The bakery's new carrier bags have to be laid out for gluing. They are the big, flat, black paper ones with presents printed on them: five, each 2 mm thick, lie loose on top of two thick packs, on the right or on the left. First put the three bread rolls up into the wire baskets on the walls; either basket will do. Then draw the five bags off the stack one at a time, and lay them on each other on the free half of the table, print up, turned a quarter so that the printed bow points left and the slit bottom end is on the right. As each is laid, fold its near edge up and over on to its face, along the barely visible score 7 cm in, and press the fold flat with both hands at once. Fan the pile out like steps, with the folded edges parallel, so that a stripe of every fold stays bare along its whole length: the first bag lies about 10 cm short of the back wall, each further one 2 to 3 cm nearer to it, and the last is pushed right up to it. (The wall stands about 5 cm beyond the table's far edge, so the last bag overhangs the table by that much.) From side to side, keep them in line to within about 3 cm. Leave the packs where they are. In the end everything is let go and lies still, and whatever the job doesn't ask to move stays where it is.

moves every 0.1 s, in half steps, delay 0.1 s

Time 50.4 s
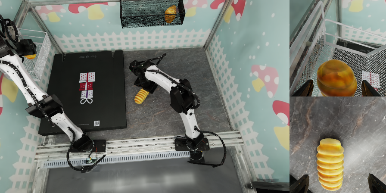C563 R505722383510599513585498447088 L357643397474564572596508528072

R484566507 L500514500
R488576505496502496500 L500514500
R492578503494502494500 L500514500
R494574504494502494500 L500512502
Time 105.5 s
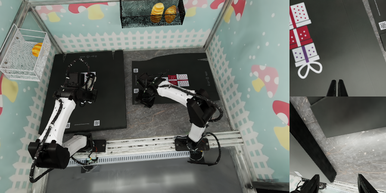C563 R494721354460591493588537471056 L428701362512588546597499476000

R383436505534452538500 L431434490516498499500
R385448505534456538500 L462436494518504499500
R391458505532458536500 L492444497518508499500
R399462506530464536500 L514454501516512501500
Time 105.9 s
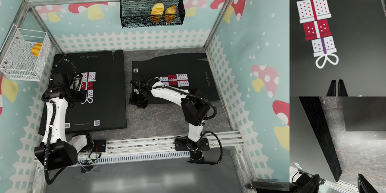C563 R484722352455589490589543488056 L415699360510588546599498483000

R413456513528470534500 L514456503516508501500
R425454515528478532500 L512454505518506501500
R433454520526482532500 L512454505518506501500
R437458518526484530500 L510458505516504501500
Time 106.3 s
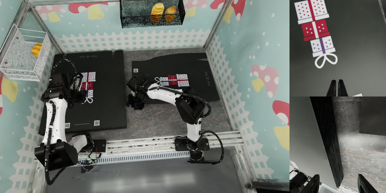C563 R479726351454588488589546496056 L416698360511587547598498481000

R443464516524484528500 L506470504510502501500
R447468513522486525500 L502490502
R449472511521486523500
R449472511521486523500
